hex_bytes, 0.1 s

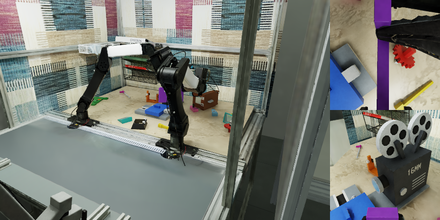R 105 363 1299, -43 16 89, 90 11 41, 26. L 23 373 1267, 44 90 5, 42 -16 -89, 32. Camera 576, 0 37 93, 100 0 0

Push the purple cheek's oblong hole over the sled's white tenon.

800800800800800800DEF7FB8038027FC7EE7F9FFF
